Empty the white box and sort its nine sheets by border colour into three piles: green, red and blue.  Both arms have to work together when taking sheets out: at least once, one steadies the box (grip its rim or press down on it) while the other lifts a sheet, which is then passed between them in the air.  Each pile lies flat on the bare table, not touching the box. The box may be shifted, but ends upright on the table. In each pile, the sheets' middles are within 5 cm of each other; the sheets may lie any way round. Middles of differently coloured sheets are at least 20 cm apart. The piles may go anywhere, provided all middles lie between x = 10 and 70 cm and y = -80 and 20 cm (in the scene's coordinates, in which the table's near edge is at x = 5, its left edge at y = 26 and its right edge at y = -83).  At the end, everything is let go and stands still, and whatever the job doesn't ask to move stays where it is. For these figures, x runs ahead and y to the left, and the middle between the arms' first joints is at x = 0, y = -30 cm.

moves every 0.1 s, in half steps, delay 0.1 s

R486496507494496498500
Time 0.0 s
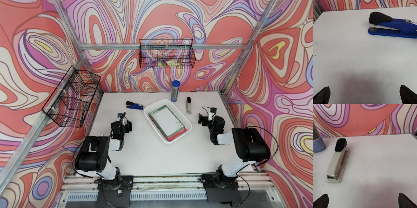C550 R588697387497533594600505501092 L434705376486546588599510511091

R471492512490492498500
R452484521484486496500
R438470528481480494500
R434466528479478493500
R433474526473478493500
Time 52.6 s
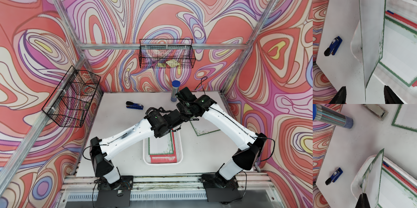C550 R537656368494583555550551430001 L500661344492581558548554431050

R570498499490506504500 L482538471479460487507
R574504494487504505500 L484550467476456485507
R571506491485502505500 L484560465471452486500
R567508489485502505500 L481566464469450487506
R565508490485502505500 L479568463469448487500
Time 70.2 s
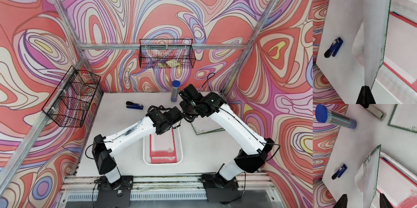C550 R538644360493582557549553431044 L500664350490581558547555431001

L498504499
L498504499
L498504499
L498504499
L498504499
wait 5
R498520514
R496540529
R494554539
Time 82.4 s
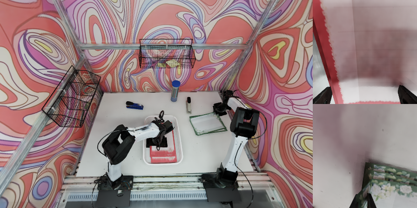C550 R615714403491596527525529408014 L497715333494600500600506503085

R497498518500500500514 L498510490496500509493
R496496514500500500510 L498510490496498516500
R496496509497502501514 L499508491495498522493
R495494507496502500510 L500508489496498524495
R496484505496502500510 L497510488495498526493
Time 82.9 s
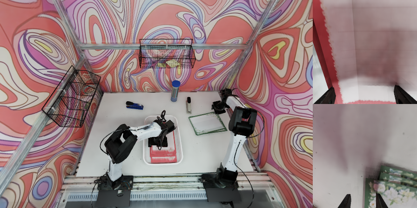C550 R614714407491595529526530408037 L498715334490600500599510503075

R496474500496502500506 L493510486497498527500
R497464492 L495510487496498529494
R498460488 L497510486495498528500
R501450477495500502505 L499512487495496528494
R504440469495500502505 L499512487495496526495
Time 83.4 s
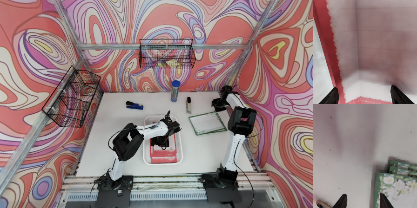C550 R614709409491595529526530408046 L499713334476597500597524502067

R507428457496500500508 L500514485497496523493
R511412453500500500506 L499514487496496520500
R515396450503500499508 L499516487495496517495
R519390449505500498505 L499516487496496516500
R517404451 L489516485497496512491
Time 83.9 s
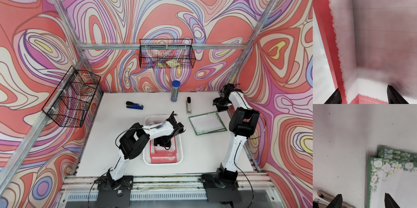C550 R614700404491596526525527407058 L500713334466594499594534502057

R513418453 L480518485496498509491
R508438466 L478518486495498507491
R506452476 L478518486497498503491
R507460483 L479518487496498498491
R505462487506498500500 L483518489497498492491
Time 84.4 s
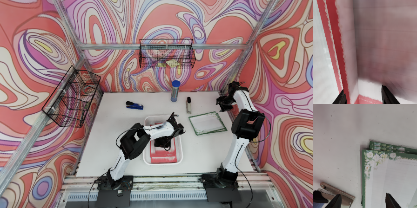C550 R615693399491596525524526407059 L498714333463593500593537502041

R507462488506498500500 L487516490495498487491
R506466492506498500500 L492516492495498481491
R500476494 L496514494495498476491
R496492498 L497512492496498472491
R496502500 L500510494497500471491
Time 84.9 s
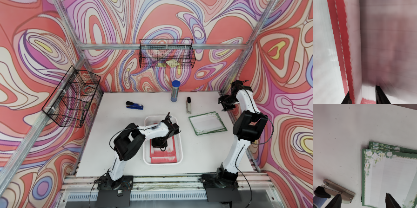C550 R617688397492596527525528407059 L494715332470595500595530503026

R497504501 L500506494498500469491
R499504502 L502504494497500466491
R499504502 L502504494498500464492
R499504502 L504500495497502466494
R499504502 L506498496498502469495
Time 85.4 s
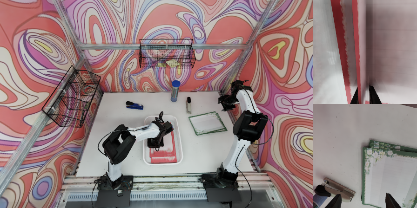C550 R616688397491596527525529408059 L492715332488599500599512504010

R499504502 L506474496498502480495
R499504502 L504448495500502485495
R499504502 L500422496499502491500
R499504502 L497398497501502492500
R502504501 L500394500502502490500
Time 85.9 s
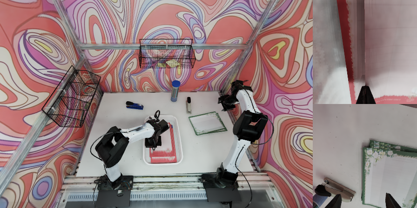C550 R616688397491596527525529408059 L491711332496600499600504504001

R502506501 L494394493502502490500
R500506500 L490398487500500494506
R500506500 L488398486500500494500
R500506500 L492396488501500492500
R500506500 L490402487501500492500
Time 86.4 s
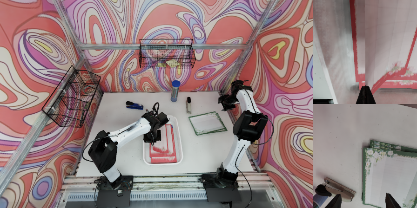C550 R616687398491596528525529408059 L491694333500600502600500503001

R500506500 L488412486501500492500
R500506500 L491424485500502494500
R500506500 L491442485
R500506500 L495448487500502494500
R500506500 L496452490500500494500
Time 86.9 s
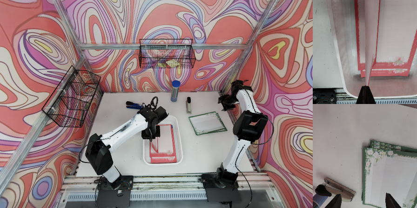C550 R616687398491596528525529408059 L490682333501600503600499503001

R500504500 L498450490501500492500
L499450493504500491500
L499454493504500491500
L499456493504500491500
L499454493504500491500
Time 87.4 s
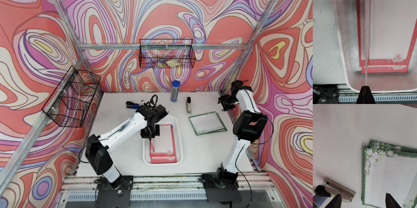C550 R616688398491596527525529408059 L489678333501600503600499503001

L499456493504500491500
L499462493504500491500
L499468493504500491500
L500472494501500492500
L502474494502500490500
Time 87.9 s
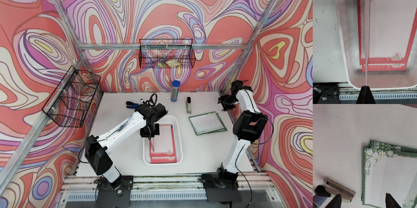C550 R616688398491596527525529408059 L489676333501600504600499503001

L502474494504500491500
L504476495504500491500
L504476495503500493500
L503484497
L502494496
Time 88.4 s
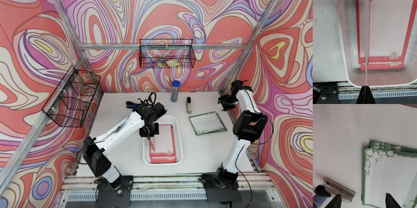C550 R616688398491596527525529408059 L489673332504600505600495503001

hold
hold
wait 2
L487510499
L472516499499502502500
L454526500
